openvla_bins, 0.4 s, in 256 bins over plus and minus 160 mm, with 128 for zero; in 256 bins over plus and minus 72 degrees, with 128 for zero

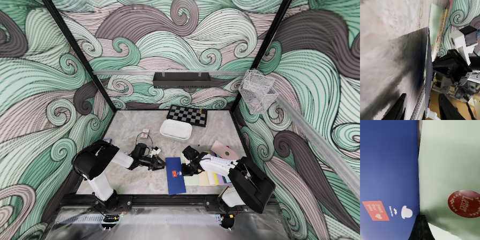R 26 345 739, -40 64 65, 90 17 40, 0. L -108 299 751, 93 31 18, 35 -66 -67, 44. Camera 801, 0 -65 -76

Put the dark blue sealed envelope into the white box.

129 128 128 128 128 129 0 129 127 128 128 128 128 123
